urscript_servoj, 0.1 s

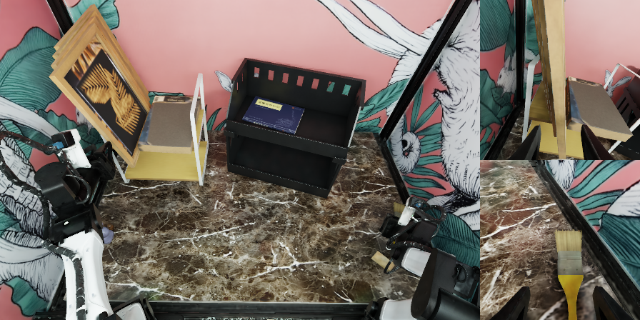R joints -30 79 19 25 -3 -4, 305 -464 52, 73 -36 -58, -42 -91 2, 62. L joints 29 60 50 5 29 -10, 351 412 346, 100 2 -7, 3 -98 22, 41. Camera -120 52 880, 63 0 -77, 1 -100 0
servoj([-0.5220, 1.3831, 0.3401, 0.4330, -0.0458, -0.0692]) # right
rq_move(83) # right
servoj([0.5132, 1.0398, 0.8750, 0.0867, 0.4987, -0.1796]) # left
rq_move(143) # left

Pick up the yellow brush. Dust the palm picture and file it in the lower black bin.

servoj([-0.5555, 1.3670, 0.3742, 0.3943, -0.0846, -0.0774]) # right
rq_move(82) # right
servoj([0.5479, 1.0655, 0.9531, 0.0744, 0.5600, -0.2145]) # left
rq_move(142) # left
